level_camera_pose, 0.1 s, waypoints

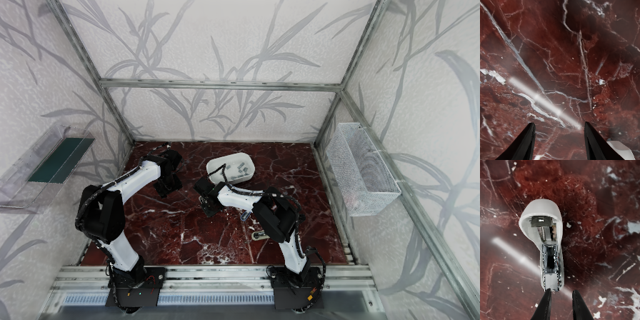R -105 862 404, -18 96 22, 77 0 63, 19. L -297 805 455, -11 99 10, 77 3 63, 50. Camera 901, 2 78 63, 100 -3 0
R474715351482596522577500563019 L426701364489599510577503563050

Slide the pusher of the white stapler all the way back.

L426701364488599509576503564050
